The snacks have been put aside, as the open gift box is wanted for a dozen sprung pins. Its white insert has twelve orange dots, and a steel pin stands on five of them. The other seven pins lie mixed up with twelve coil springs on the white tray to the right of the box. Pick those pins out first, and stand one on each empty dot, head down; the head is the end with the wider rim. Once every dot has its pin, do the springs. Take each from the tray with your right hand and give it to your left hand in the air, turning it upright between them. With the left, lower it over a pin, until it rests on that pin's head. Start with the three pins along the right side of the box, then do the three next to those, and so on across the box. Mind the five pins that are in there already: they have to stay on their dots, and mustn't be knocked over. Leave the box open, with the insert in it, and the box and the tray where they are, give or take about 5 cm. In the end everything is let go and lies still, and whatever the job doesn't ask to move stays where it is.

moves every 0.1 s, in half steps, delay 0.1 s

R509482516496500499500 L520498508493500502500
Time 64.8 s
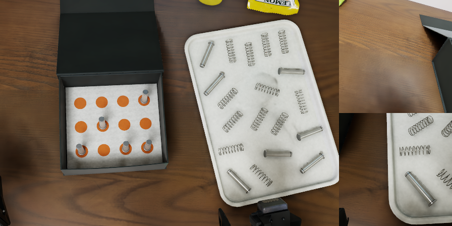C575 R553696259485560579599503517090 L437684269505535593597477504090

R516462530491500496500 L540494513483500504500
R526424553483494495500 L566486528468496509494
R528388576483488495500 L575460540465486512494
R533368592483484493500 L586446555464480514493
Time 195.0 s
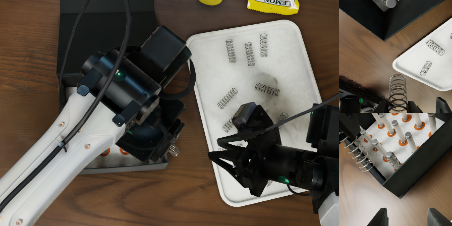C575 R540683284430566527562537569030 L517676283534593487567486573014

R616560550415580458500 L481532576562612544490
R619560547417590455500 L480528574556612548490
R623562544422598452500 L478532573542588542490
R626560541425604449500 L473540573527564536490
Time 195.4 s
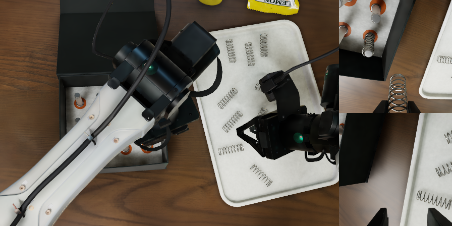C575 R555689294454587518588541523030 L515678291514599501596486526014

R625558536435610447500 L471546557512538529490
R625556536443612441500 L472548543505522521490
R610560526455598446500 L476536534502512516490
R595568520466586450500 L479526531502506511490
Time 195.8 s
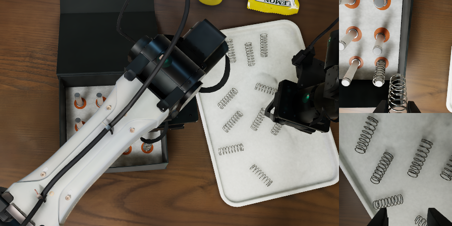C575 R572695302483598507592518467030 L513682294506600502599494510014

R566566502475558465500 L485524528503504510490
R543560493483536476500 L488522525503502508490
R526540493491518486500 L488522525503502508490
R516532487491510490500 L486522525503500508490
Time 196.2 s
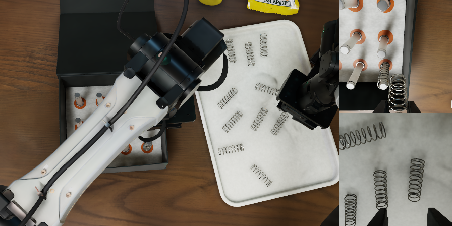C575 R578701304496600503584505446030 L513683295504600502600495509014

R512530481488506491500 L489518522502500507490
R512530481488504493500 L494512515
R511530478488504493500 L499504508
R510530480488502493500
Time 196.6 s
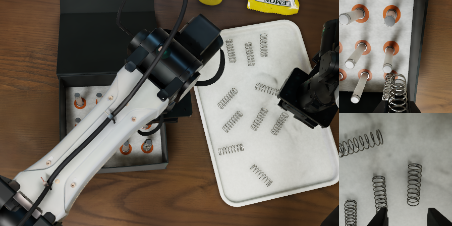C575 R579702304497600503583504445030 L511685298501600503600498509014

R507526481489502496500
R506516490494502498500
R502506494
hold
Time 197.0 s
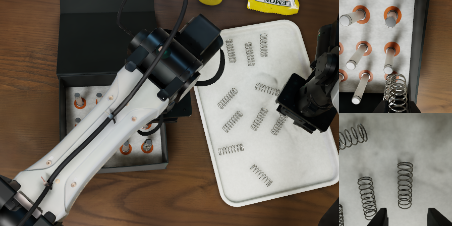C575 R580705302499600498583500444030 L511685298501600503600499508014

hold
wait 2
R502520507 L498500499
R504540512 L496502500
R504556506 L494504500
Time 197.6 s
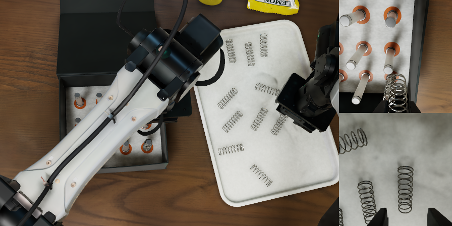C575 R580707304500600500582500443030 L511685298501600503600499509014

R501562498 L492506499
R500548496 L491508496
R500532496 L490508494
R500516496 L492502493
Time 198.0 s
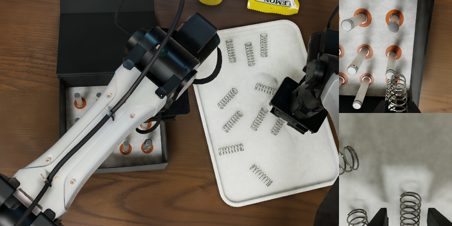C575 R580716304499600499582500443030 L510687299501600503600499509014

R499508497 L494496493
R500506500 L496490494
R500504500 L496488494
R500504500 L496488494
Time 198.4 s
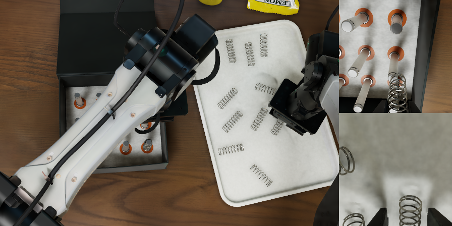C575 R580717303499600499582500443030 L510688298500600502600500509014

L498488495
L499486497
L501490498
hold
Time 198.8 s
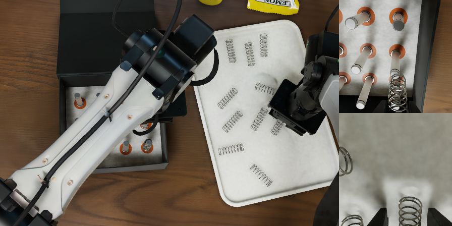C575 R580717303499600498582499443030 L509686298501600503600499509014

hold
hold
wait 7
R499498502500500500471 L496506499
R500500500500500500471 L494510498
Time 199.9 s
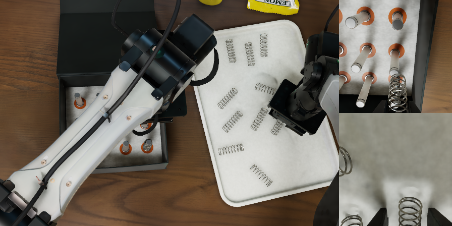C575 R580717303499600498583499444014 L509687298501600503600499509014

R499498502500500500488 L494508500
R499498502500500500488 L496500500
R499498502500500500488 L497498501
L499502502
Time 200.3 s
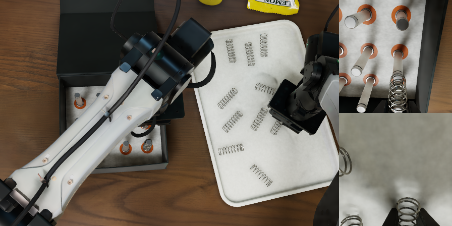C575 R580717303499600498583499444014 L509689297501600502600499509014

L499506502
L499508502
L498512499
L498516499
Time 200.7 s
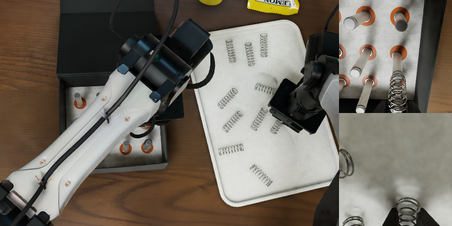C575 R580717304499600498583500444014 L509689298502600503600498509014

L498516499
L498516499
L498516499
L498516499
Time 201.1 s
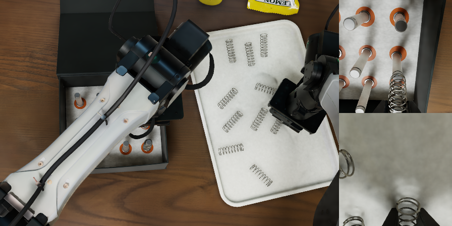C575 R580717304499600498583500444014 L509689298502600504600497509014

L498516499
L498514499
L498514499
L498514499
L498514499
L499514497
L499514497
L499514497
L499514497
L499506497499500502490
L499500497500500500490
L498490499503500499490
